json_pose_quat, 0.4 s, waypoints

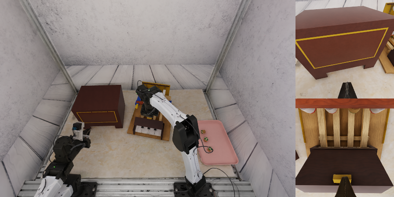R 369 -81 164, 17 -2 -99, -20 -98 -2, 0. L 260 271 173, 93 -16 -32, -18 -98 -1, 0. Camera -129 -73 881, 67 1 -74, 0 -100 -1
{"right": {"position": [0.369, -0.081, 0.164], "rotation": [0.001, -0.991, 0.100, -0.086], "gripper": 0.000}, "left": {"position": [0.260, 0.271, 0.173], "rotation": [0.047, 0.808, -0.076, 0.583], "gripper": 0.000}}

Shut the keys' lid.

{"right": {"position": [0.343, -0.071, 0.159], "rotation": [0.007, -0.984, 0.102, -0.149]}, "left": {"position": [0.260, 0.271, 0.172]}}
